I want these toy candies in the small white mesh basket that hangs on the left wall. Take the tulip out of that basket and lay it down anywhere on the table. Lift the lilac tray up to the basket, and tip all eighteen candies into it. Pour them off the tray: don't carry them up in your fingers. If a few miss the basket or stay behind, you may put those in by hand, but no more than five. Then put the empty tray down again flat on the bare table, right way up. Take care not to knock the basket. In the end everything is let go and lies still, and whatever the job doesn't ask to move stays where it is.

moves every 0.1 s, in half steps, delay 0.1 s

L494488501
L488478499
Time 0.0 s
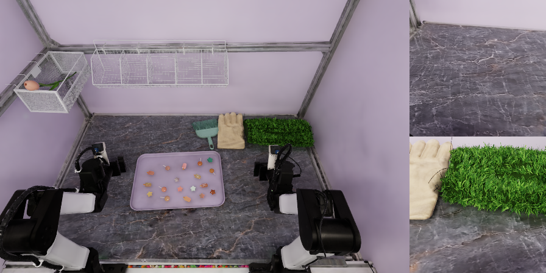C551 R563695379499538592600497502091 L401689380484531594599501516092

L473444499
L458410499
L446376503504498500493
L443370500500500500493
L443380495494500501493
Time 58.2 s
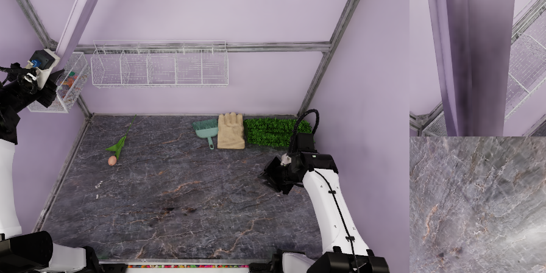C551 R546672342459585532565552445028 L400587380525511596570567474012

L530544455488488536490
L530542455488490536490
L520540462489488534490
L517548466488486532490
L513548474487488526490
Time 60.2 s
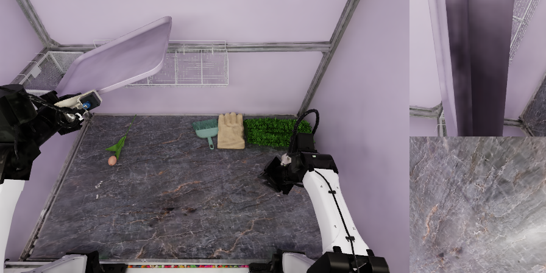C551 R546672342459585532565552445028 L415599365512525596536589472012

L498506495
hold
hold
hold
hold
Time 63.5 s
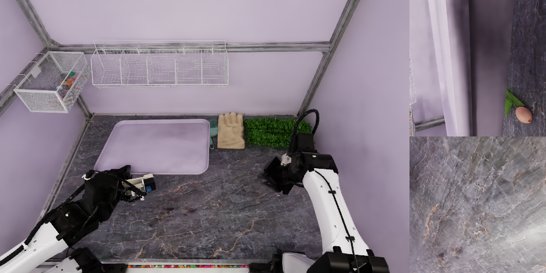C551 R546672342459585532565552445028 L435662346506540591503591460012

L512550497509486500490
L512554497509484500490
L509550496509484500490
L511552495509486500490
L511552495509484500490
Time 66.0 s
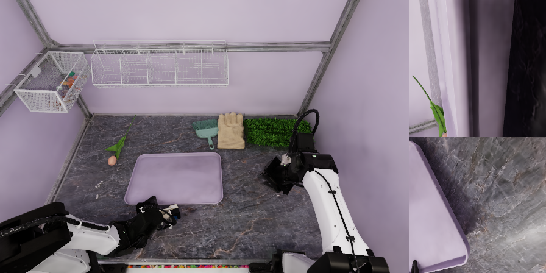C551 R546672342459585532565552445028 L449706340503546589503589454012

L481512502500494509490
L480512500500494509490
L480512500500494509490
L480512500500494509490
L480510500500494509490
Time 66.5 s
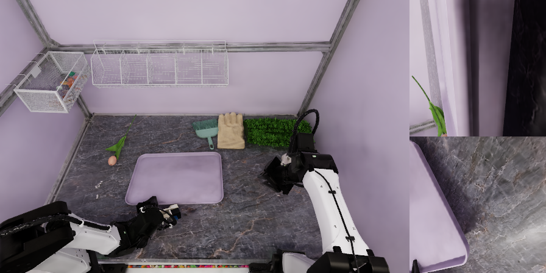C551 R546672342459585532565552445028 L449706340503545589504589455012

L479510498498494510490
L481508498500494509490
L486508498499496507490
L488506499498498505490
L495504498
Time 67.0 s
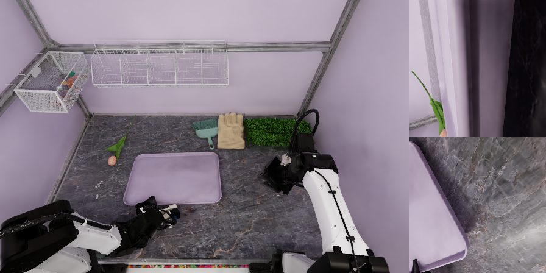C551 R546672342459585532565552445028 L447707340500545589502589455012

hold
hold
hold
hold
hold
L501500497498500501540
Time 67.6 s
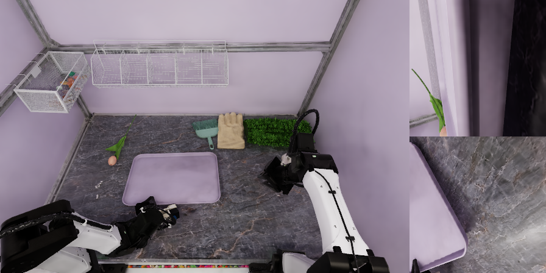C551 R546672342459585532565552445028 L446707340498545589502589455012

L501500497498500501540
L502502499498502501540
L504502498499502503519
L504500500499504503513
hold
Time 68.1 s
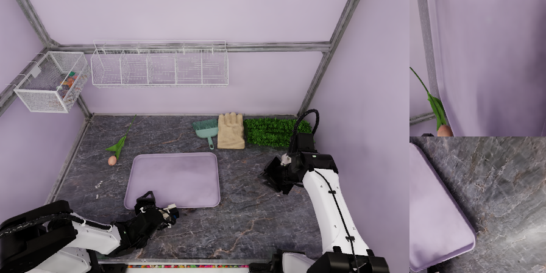C551 R546672342459585532565552445028 L446707340498546589503589454066

hold
hold
hold
L503500497
L502500490
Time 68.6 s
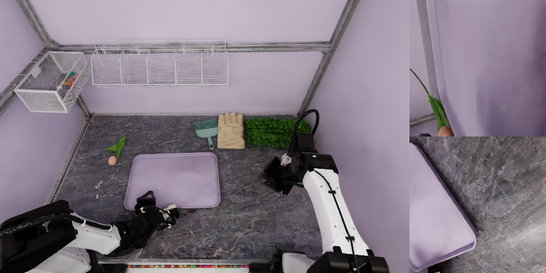C551 R546672342459585532565552445028 L446707340499546589502589454068

L503502479
L500504467
L496506458
L488506455503494501500
L479508455502490504500
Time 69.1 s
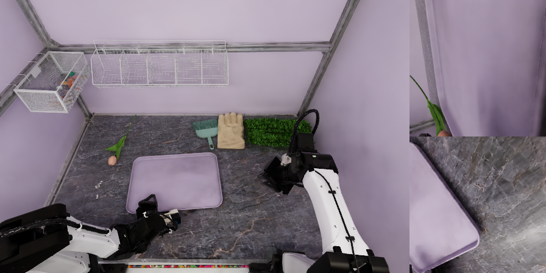C551 R546672342459585532565552445028 L449707336503546588501589453068

L474508453502488505500
L472494458502488505500
L476480462502490505500
L475450474502490505500
L476428480502490508500
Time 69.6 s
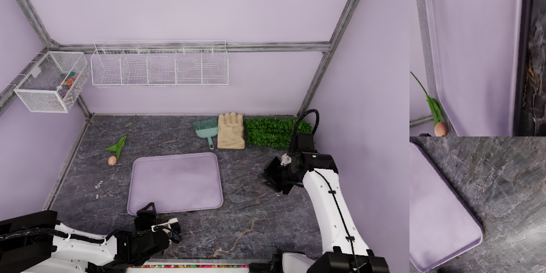C551 R546672342459585532565552445028 L450705327503546589503589454068

L471418485501492511500
L468422484500494515500
L462448484498494521500
L464466488499496522500
L468486493501496522500
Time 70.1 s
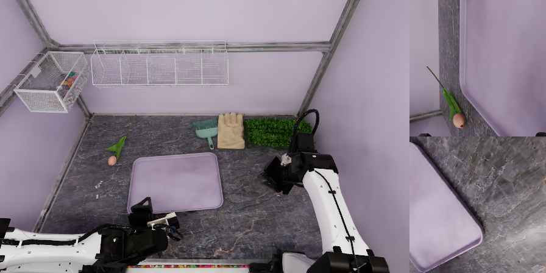C551 R546672342459585532565552445028 L451689325504545589509589455068

L473496495501496517500
L481498498503496512500
L487498500504498509500
L491496500503498507500
L491496500503498507500
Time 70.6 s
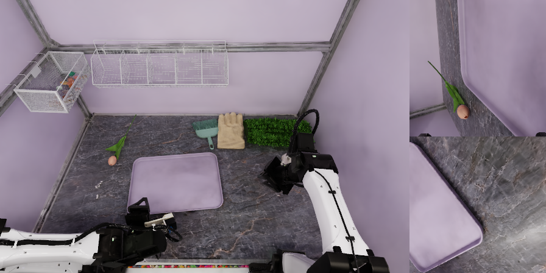C551 R546672342459585532565552445028 L448688324500547588504588453068

L493496499502498505500
L496498500
hold
hold
hold
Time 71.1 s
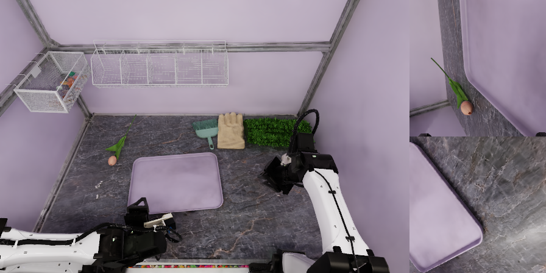C551 R546672342459585532565552445028 L447687324498545589502589455068

hold
hold
hold
hold
hold
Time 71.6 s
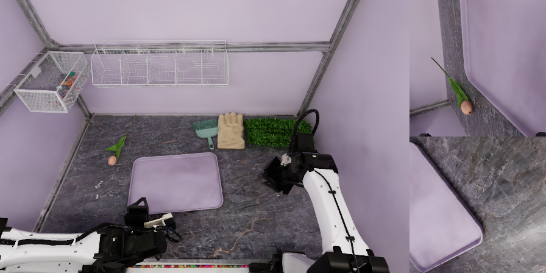C551 R546672342459585532565552445028 L447687324498545589502589455068

hold
hold
hold
hold
hold
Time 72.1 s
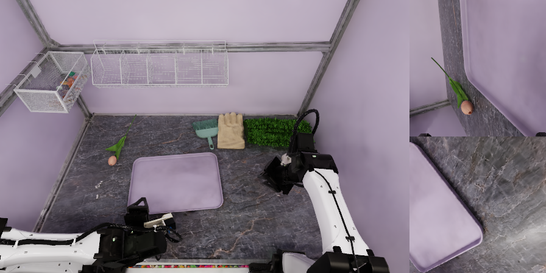C551 R546672342459585532565552445028 L447687324498545589502589455068

hold
hold
hold
hold
hold
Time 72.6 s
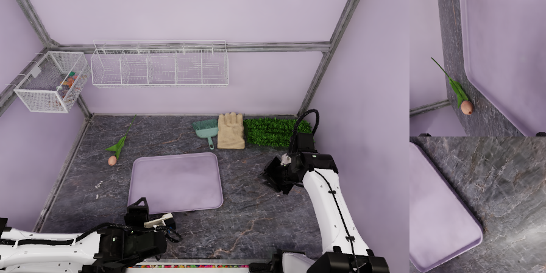C551 R546672342459585532565552445028 L447687324498545589502589455068

done
